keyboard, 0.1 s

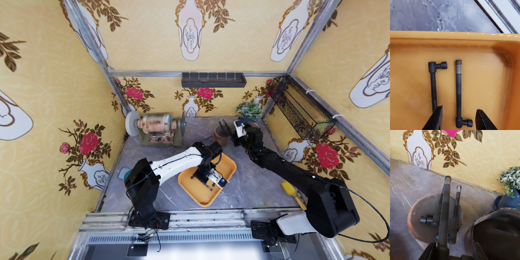R 243 593 479, -21 41 89, 93 -19 30, 36. L 68 683 233, 20 97 -16, -64 0 -77, 32. Camera 796, 0 77 64, 100 0 0

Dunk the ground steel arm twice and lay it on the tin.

R> a8 f4 j1 x36
